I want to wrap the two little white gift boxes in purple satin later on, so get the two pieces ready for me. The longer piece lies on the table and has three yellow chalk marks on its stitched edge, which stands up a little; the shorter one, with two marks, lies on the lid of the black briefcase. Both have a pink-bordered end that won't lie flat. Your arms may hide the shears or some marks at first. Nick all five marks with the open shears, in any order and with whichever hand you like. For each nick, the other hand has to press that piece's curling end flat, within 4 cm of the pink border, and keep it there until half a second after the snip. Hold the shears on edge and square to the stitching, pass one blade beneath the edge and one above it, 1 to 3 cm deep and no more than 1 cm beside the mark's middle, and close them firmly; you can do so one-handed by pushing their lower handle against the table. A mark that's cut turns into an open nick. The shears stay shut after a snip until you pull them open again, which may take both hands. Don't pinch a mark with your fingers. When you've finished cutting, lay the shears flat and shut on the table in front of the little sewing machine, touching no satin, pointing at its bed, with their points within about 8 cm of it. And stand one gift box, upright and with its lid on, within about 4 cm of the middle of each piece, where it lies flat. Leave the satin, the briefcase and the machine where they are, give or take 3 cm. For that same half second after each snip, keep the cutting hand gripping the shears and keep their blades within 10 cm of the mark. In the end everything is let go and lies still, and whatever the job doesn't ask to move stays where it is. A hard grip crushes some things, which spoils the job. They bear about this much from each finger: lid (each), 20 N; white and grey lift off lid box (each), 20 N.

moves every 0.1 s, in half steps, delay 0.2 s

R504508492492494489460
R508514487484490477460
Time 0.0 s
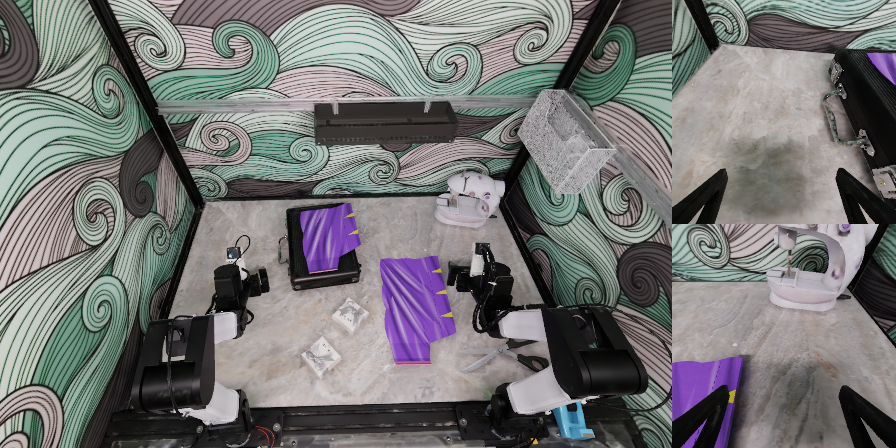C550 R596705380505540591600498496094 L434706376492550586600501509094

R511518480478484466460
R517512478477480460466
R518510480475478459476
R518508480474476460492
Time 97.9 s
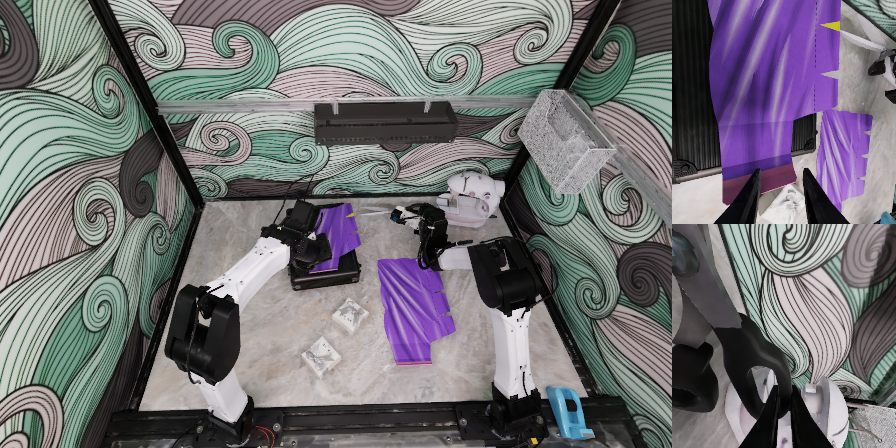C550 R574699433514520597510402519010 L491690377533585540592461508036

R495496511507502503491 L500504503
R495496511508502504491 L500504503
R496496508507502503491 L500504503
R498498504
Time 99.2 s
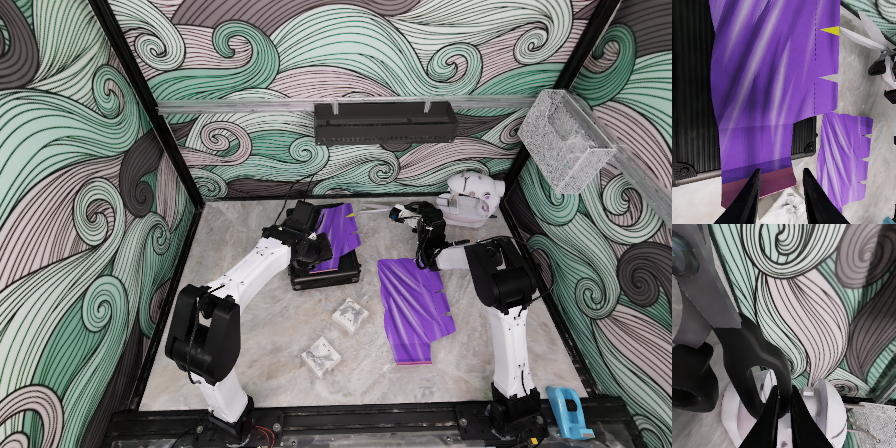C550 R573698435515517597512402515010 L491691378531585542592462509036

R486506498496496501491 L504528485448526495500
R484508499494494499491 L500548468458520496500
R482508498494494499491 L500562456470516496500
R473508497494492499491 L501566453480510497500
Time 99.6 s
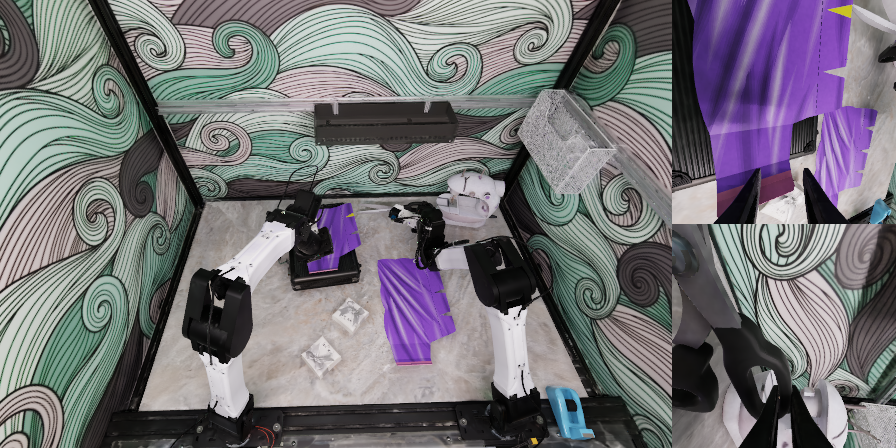C550 R572698434514517598512402515010 L493694380535591524592462508036

R465510495494490499491 L503562463488508496500
R458510493494490499491 L508542480497506495500
R457510491494488499491 L509530489500504493500
R463510492494490499491 L507524493501504494500
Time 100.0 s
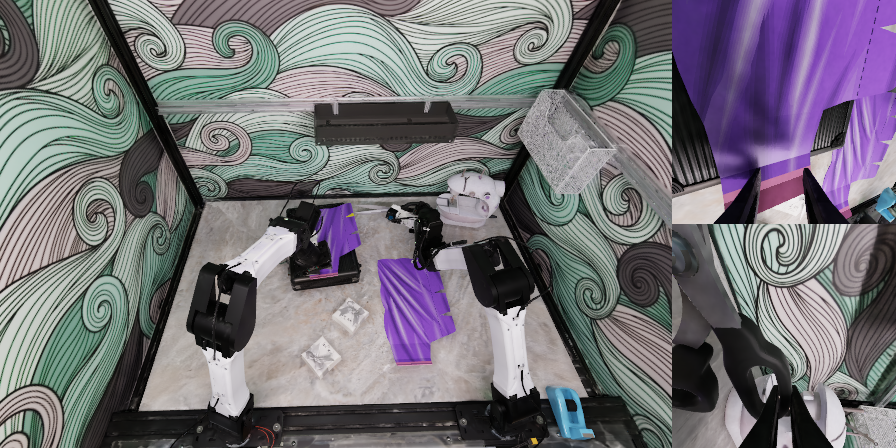C550 R568698434512517598512402515010 L492705374534593515593464510036

R468510493494490499491 L507532493497504495500
R479516495494494502491 L507532493495504496500
R489520495493496505491 L506532491493504497500
R495526496493498507491 L502532489492504499500
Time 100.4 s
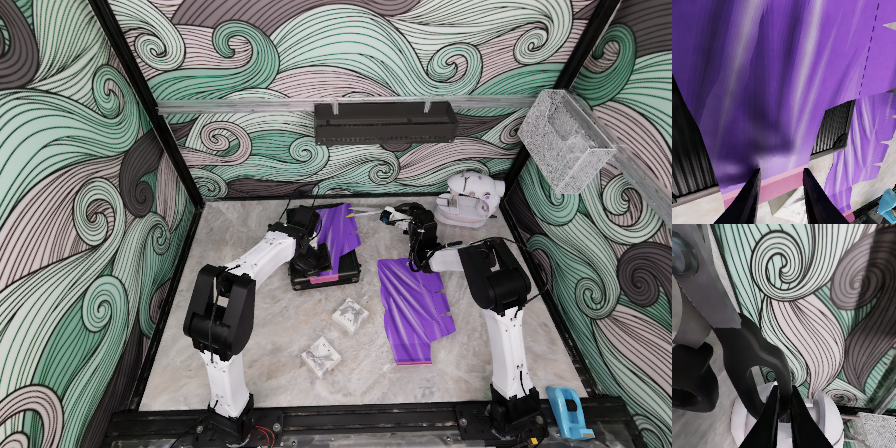C550 R564698433509517598512402515010 L492704374537591518592461508036

R499530496494498509491 L501532487491504501500
R501532494493498507491 L500532486490504503500
R504530495494498509491 L500532486490504503500
R507528495494500509491 L500532486490504503500
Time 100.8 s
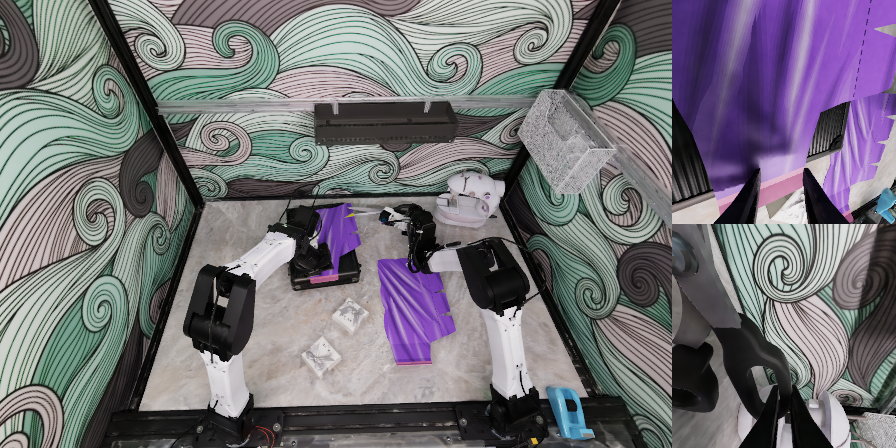C550 R564700433509518598516403516010 L493704375538591519591460508036

R505524494496498508491 L500532486490504503500
R503522493495498503491 L500532486490504503500
R503520493 L500532486490504503500
R503520493 L498532484490504503500
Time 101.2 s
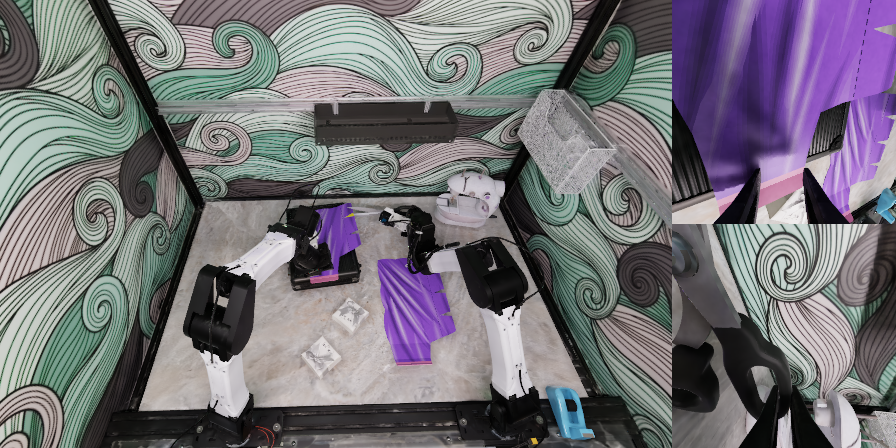C550 R564701433509518598519403516010 L493704375538591519591460508036

R503520493 L498532484490504503500
R501520492 L498532484490504503500
R501520492 L500532486490504503500
R503518493 L500532486490504503500
R502514496 L500532486490504503500
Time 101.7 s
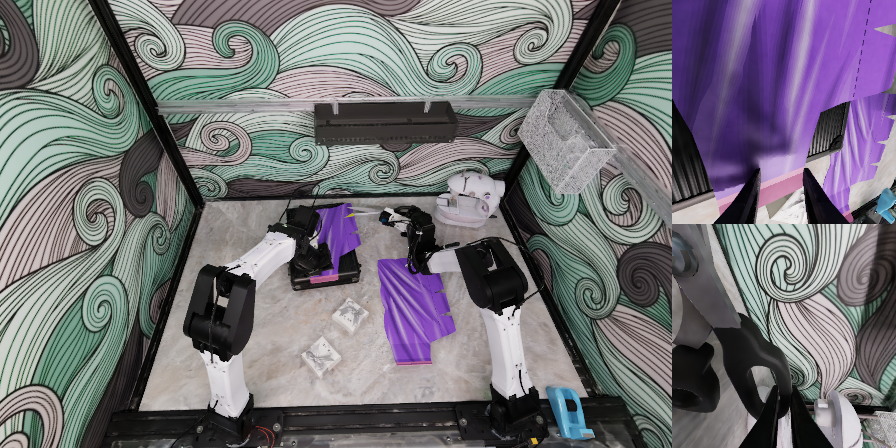C550 R563702433508518598520403516010 L493704375538591519591460508036

R503510498 L500532486490504503500
R504508499 L500532486490504503500
R504508499 L498532484490504503500
R504506499 L498532484490504503500
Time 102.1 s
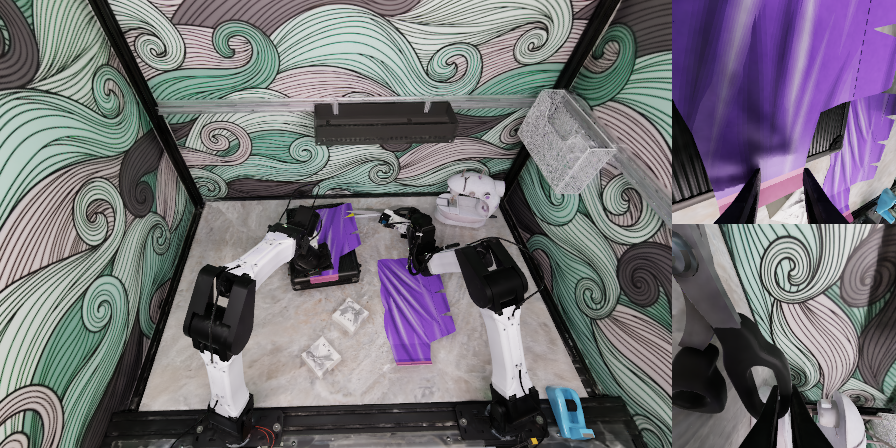C550 R563703432507519598520404517010 L493704375538591519591460508036

R504506499 L500532486490504503500
R507526495494502502491 L498532484490504503500
R507542490491502504491 L498532484490504503500
R508560487485502503491 L500532486490504503500
R507564485483500500491 L498532484490504503500
R506574484478500496491 L498532484490504503500
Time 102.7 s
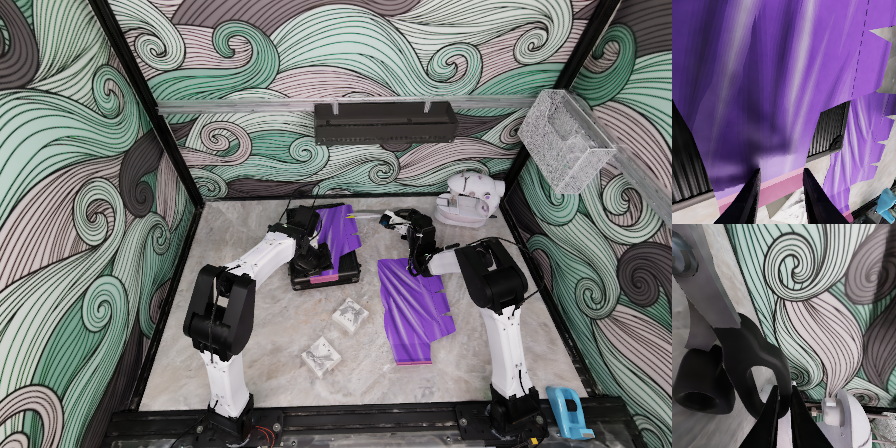C550 R564704432507520598522404518010 L493704375538591519591460508036

R506576484478500496491 L498532484490504503500
R506584481475500493491 L498532484490504503500
R507592478473500492491 L498532484490504503500
R507596475470500492491 L498532484490504503500
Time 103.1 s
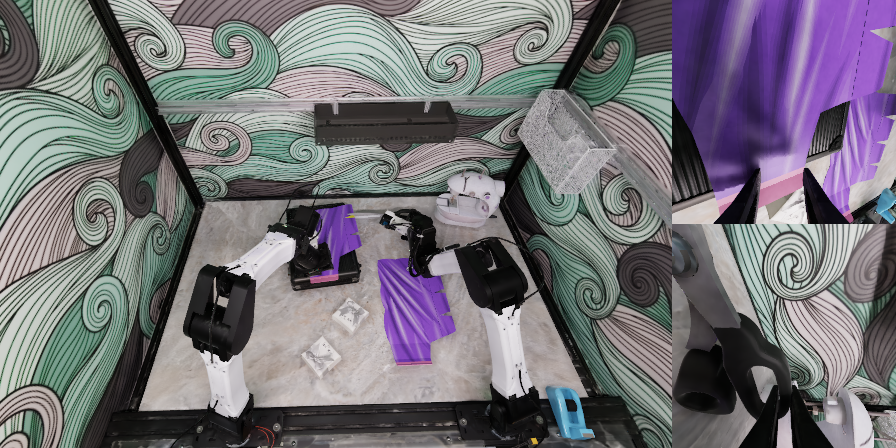C550 R564704432507520598523404517010 L493704375538590519591460507036

R507602475469500490491 L498532484490504503500
R508608473466500490491 L498532484490504503500
R508614473465500488491 L498532484490504503500
R508620470463500489491 L498532484490504503500
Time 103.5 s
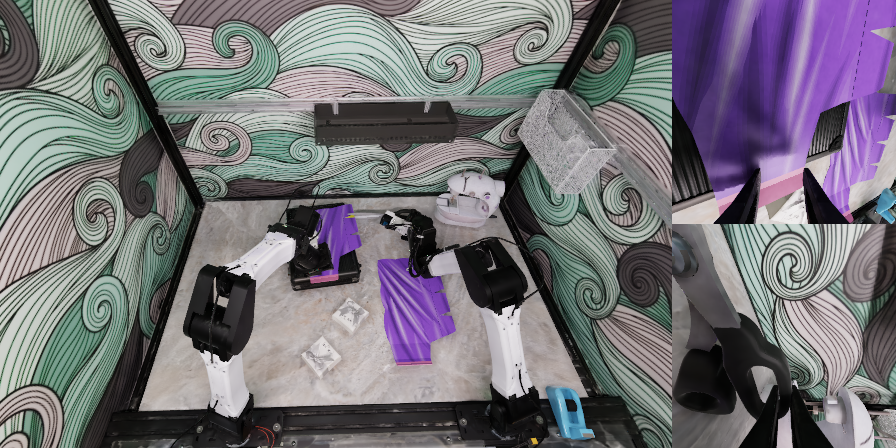C550 R564704431507519598523404517010 L493704375538590519591460507036

R508618470463500489491 L498532484490504503500
R508618470462500488491 L498532484490504503500
R509618471462500488491 L498532484490504503500
R509618471462498488491 L498532484490504503500
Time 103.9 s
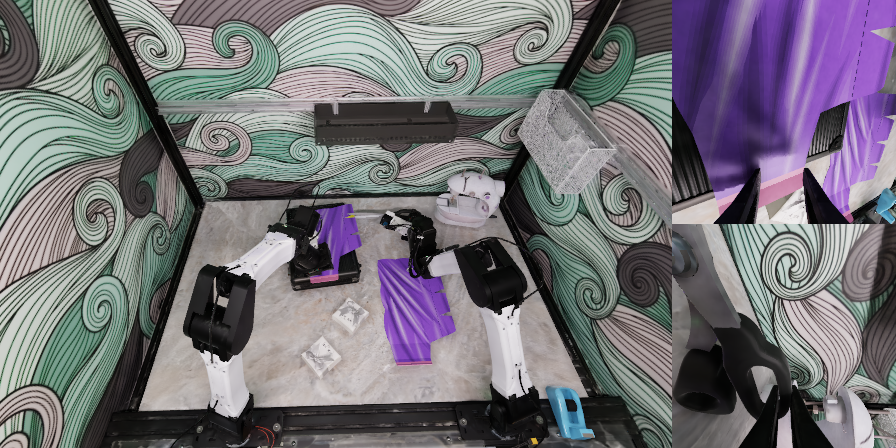C550 R564704431507518598523404516010 L493704375538590519591460507036

R509618471462498488491 L498532484490504503500
R508618470462500488491 L498532484490504503500
R506616471459498487491 L498532484490504503500
R505594477465498485491 L498532484488504504500
R505592477466498483491 L498532484488504504500
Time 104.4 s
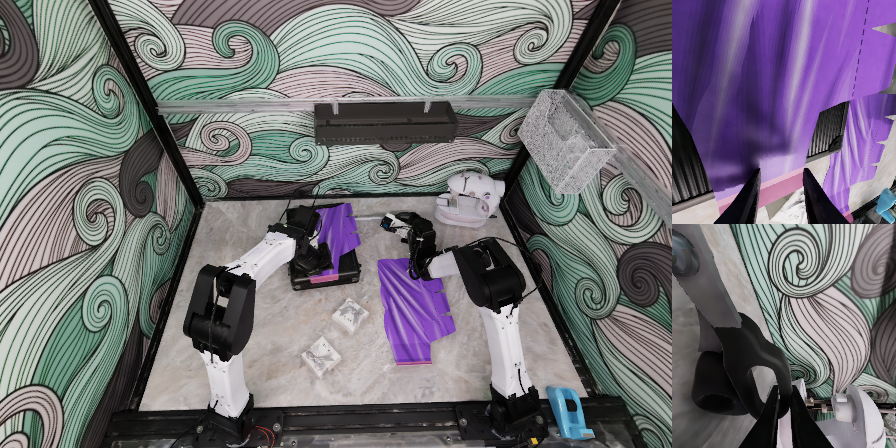C550 R564707431507520598526405518010 L493704375538590520591460507036

R505592477466498483491 L498532484488504504500
R505592477466498483491 L498532484490504503500
R505592477464498481491 L498532484488504504500
R505592477464498481491 L498532484488504504500
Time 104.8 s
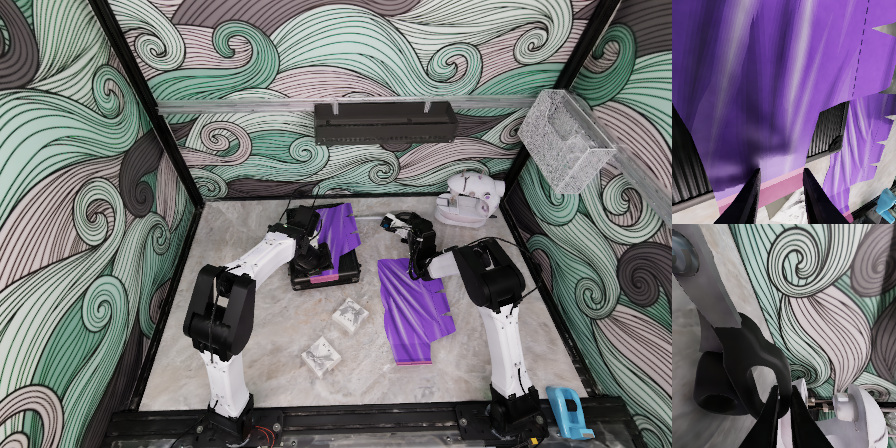C550 R564707431507520598526405518010 L493704375538590520591460507036

R505592477464498481491 L498532484488504504500
R506568484474498487491 L498526484488504504500
R505544489483498493491 L497520485488504504500
R503518498490500497491 L496510488488504504500
R503496505498500504491 L497500492490504503500
R527490508498500501491 L496474498490504503500
R553486509498500497491 L495448506490504503500
R549486507 L495456506491504501500
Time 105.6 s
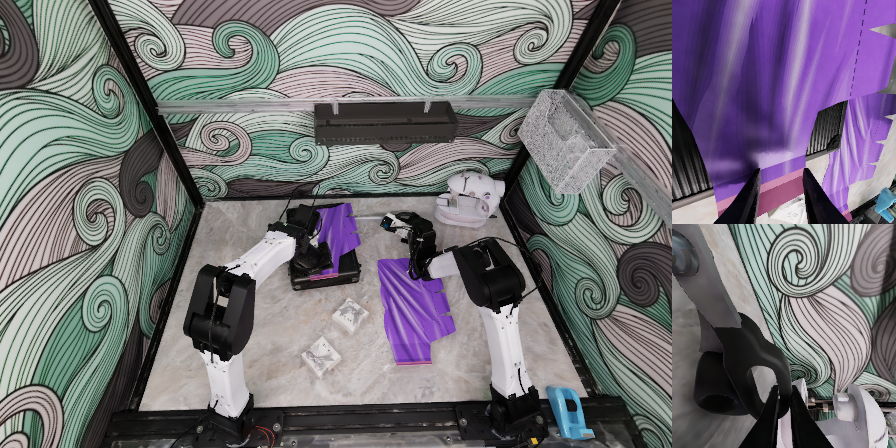C550 R564707431507520598527405518010 L493703375538591519591460508036

R549474497498500494491 L493450505491504501500
R542462487497498490491 L489450498487504502500
R537454483497498490491 L490442503487502502500
R534430476499498491491 L487446495496506501500
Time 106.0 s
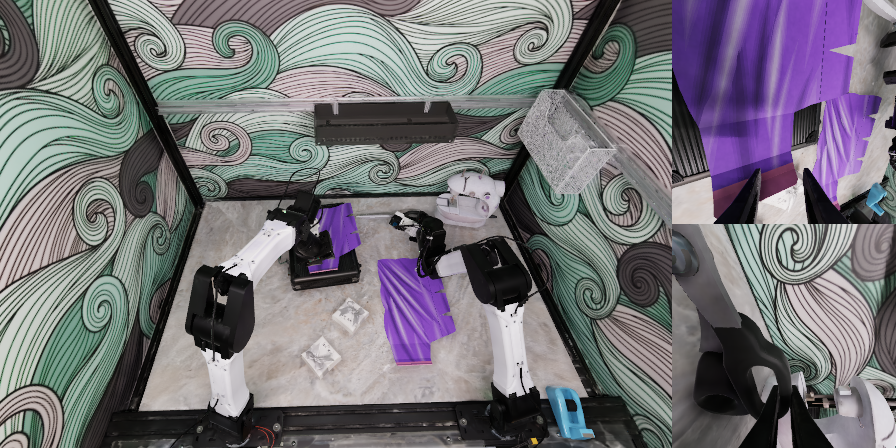C550 R572707432507520598527405518010 L494694378538591519592460506036

R528406470 L484462477500510503500
R529398465495504506491 L482472464502514503500
R530390466489508520491 L482460464511516502500
R534390466486516529491 L483454463517518503500
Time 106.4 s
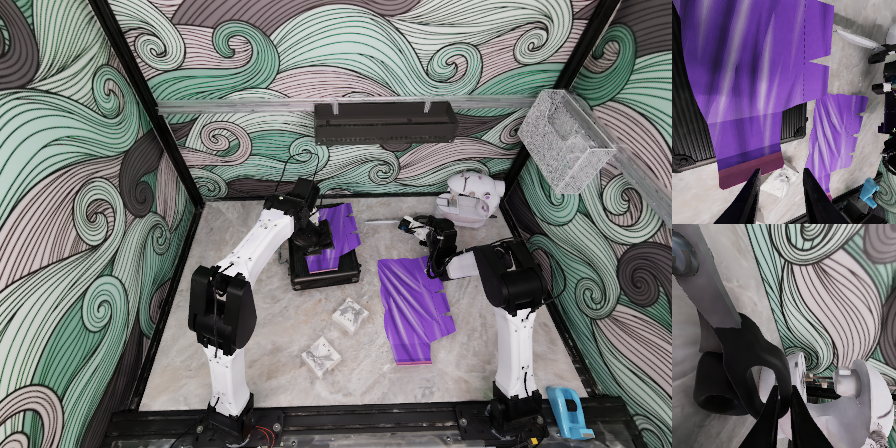C550 R579707426508528596524406526010 L494686379538591520592461504036

R537402459483520534491 L486456466520518503500
R538426453477522536491 L490468468519518506500
R537442452474524536491 L492478471519518506500
R535446456473526534491 L497486468519518509500
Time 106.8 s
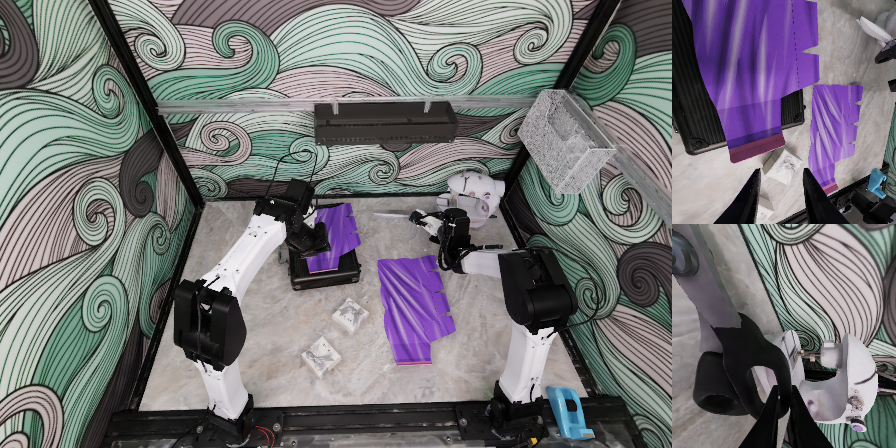C550 R586699418513544589538415536010 L491679373538589525592462495036

R532438462476528535491 L498490467517518510500
R529432465479528532491 L499494464517518510500
R527432466479530532491 L499498464517518510500
R527440461478530531491 L497506461516516513500
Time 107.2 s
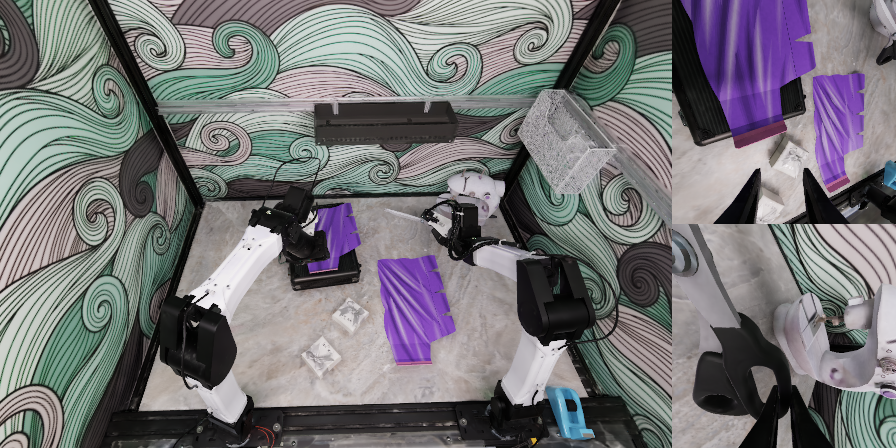C550 R593702411518564575555431546010 L491678367537589528593466485036

R524446458478530531491 L498508462516516513500
R523452449476530529491 L497512461516516513500
R521456443474530529491 L495514462516516513500
R516458437474532529491 L494516460516518513500
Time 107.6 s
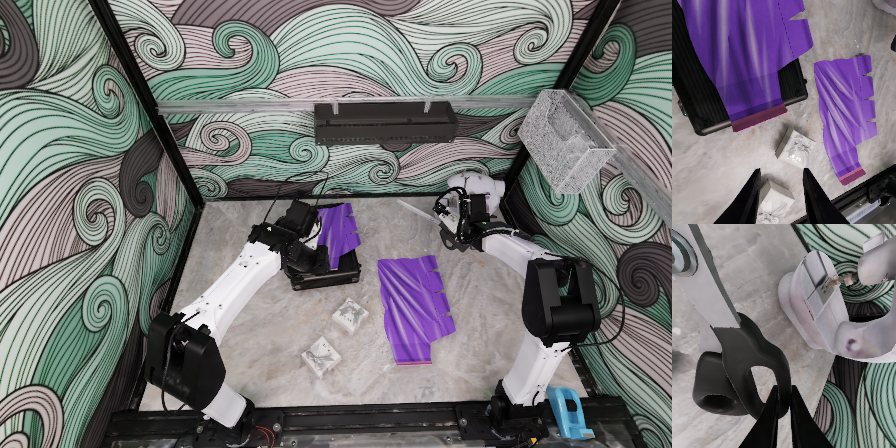C550 R598702405520576562569445546010 L491680359534589530593472477036

R516462432475532527491 L495516462516518513500
R513468422474534526491 L493516463517518510500
R512470413472534527491 L493516463517518510500
R508466411474534526491 L493516463517518507500
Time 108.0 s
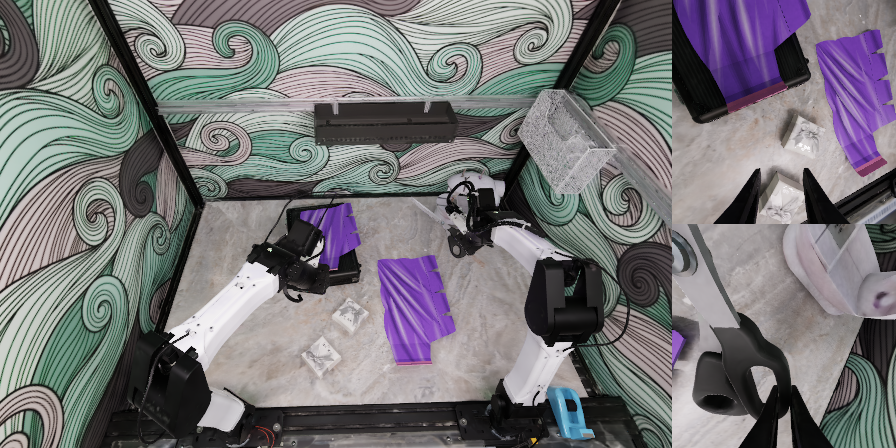C550 R603703395519588544583462541010 L491684351531590532593480468036

R505460411479536525491 L493514463517520507500
R502458413480536524491 L495512465518520504500
R499458415482538523491 L495510465518520504500
R498468421479540522491 L497510465517522503500
